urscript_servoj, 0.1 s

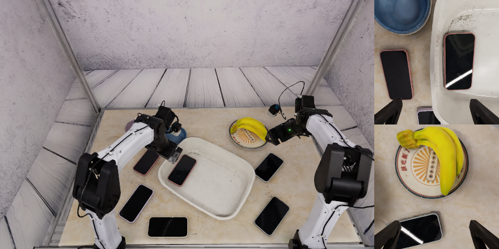R joints -9 110 91 -48 -19 -36, 456 -324 133, 41 26 -87, 52 -86 -1, 87. L joints -24 104 88 -61 1 9, 362 145 131, 21 -10 -97, -53 -85 -2, 87. Camera -146 37 885, 66 2 -75, 1 -100 -2
servoj([-0.1486, 1.9254, 1.5873, -0.8409, -0.3263, -0.6256]) # right
rq_move(1) # right
servoj([-0.4205, 1.8232, 1.5435, -1.0606, 0.0164, 0.1504]) # left
rq_move(1) # left

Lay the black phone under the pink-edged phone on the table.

rq_move(0) # right
servoj([-0.5362, 1.8453, 1.5236, -1.0697, -0.0514, -0.0046]) # left
rq_move(0) # left
